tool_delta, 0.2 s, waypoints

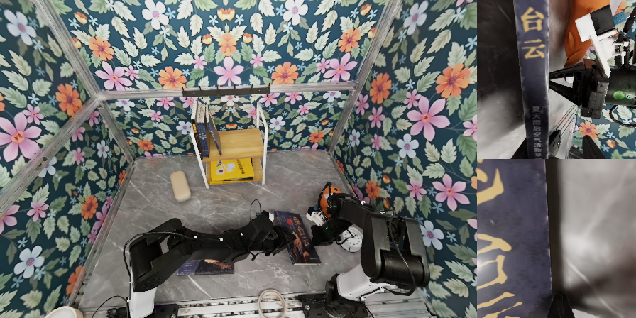R 290 807 318, -31 95 -6, 93 31 19, 0. L 173 728 298, 86 47 21, 45 -88 12, 41. Camera 821, -1 71 70, 100 2 0

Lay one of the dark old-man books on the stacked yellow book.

R497497502501499500500 L497515510497496505501
